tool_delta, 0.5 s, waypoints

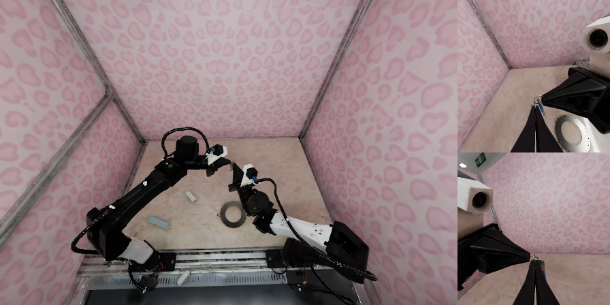R 19 572 391, -35 -23 91, 89 24 40, 2. L -12 564 410, 92 33 23, 17 20 -96, 1. Camera 888, -1 77 63, 100 1 0

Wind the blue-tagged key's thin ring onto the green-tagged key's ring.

R496516501493498497498 L504502499499501501499
